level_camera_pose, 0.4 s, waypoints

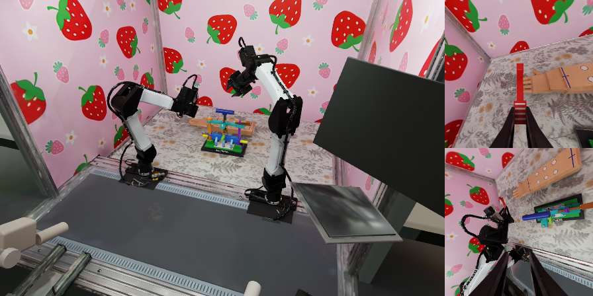R 41 512 1170, -47 72 51, 63 68 -38, 35. L -176 697 1363, 5 47 88, 92 31 -22, 17. Camera 872, 0 58 82, 100 0 0
R510628543453572551563568462035 L456674591505547588592531478017

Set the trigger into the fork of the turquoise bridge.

R510628543453572551563568462036 L475649564527518594576556467000
